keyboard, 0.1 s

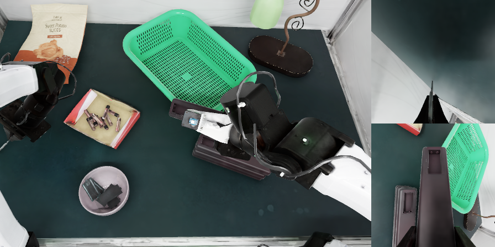R 110 529 281, -22 76 61, 23 -56 79, 47. L -415 676 307, -67 71 -21, 71 52 -47, 4. Camera 728, 4 88 47, 100 -5 0

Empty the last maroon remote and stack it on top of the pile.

R> d5 r1 s3 k1 q1 j2 x45 L> x4
